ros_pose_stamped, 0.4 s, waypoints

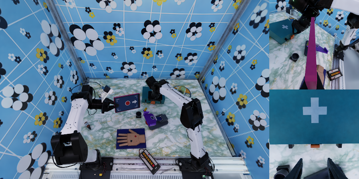R 428 -80 98, 26 -3 -97, -10 -100 1, 44. L 271 180 261, 17 -91 -37, -82 -34 46, 9. Camera -119 67 883, 64 0 -77, 1 -100 0
right_pose: {position: {x: 0.4276, y: -0.0802, z: 0.0978}, orientation: {x: 0.990, y: -0.047, z: 0.131, w: 0.010}}
right_gripper: {position: 0.0440}
left_pose: {position: {x: 0.2710, y: 0.1803, z: 0.2611}, orientation: {x: 0.750, y: -0.348, z: 0.326, w: 0.458}}
left_gripper: {position: 0.0089}

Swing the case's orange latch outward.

right_pose: {position: {x: 0.4278, y: -0.0802, z: 0.0980}, orientation: {x: 0.990, y: -0.047, z: 0.131, w: 0.010}}
right_gripper: {position: 0.0441}
left_pose: {position: {x: 0.2276, y: 0.1741, z: 0.2690}, orientation: {x: 0.807, y: -0.205, z: 0.217, w: 0.510}}
left_gripper: {position: 0.0000}
